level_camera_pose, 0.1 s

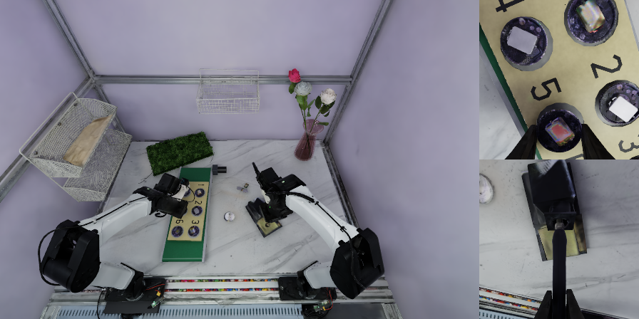R 127 763 345, -2 100 9, 95 -1 31, 13. L -247 825 409, 12 94 31, 92 1 -39, 43. Camera 897, 0 77 63, 100 0 0
R532691336498600509595499531013 L438706352512594531592501461043

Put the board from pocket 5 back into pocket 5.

R531692338497600509595500530000 L438706352512594531592501461037
